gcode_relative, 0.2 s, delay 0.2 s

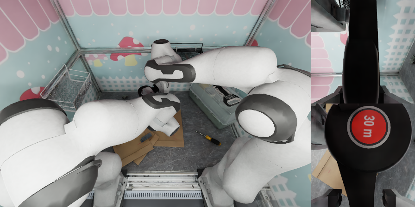R 445 27 335, -2 5 -100, 88 47 1, 50. L 383 110 333, 82 57 0, 0 0 -100, 26. Camera -127 37 887, 63 0 -78, 0 -100 -1

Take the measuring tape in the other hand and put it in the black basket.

T1 G91 G1 X0.0 Y0.0 Z0.0 A0.0 B0.0 C0.0 S0.0
T2 G91 G1 X0.0 Y0.0 Z0.0 A0.0 B0.0 C0.0 S0.0
